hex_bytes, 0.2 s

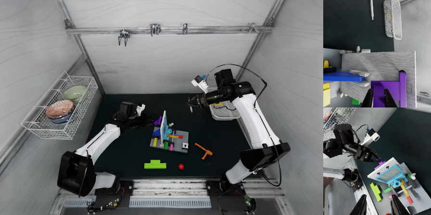R 136 490 440, -85 51 14, 46 57 68, 31. L -56 648 443, 81 48 34, 54 -83 -10, 16. Camera 862, -1 76 65, 100 1 0

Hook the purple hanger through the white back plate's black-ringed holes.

800800800800800800AC07FD7FE8077F17FE7F4FFF
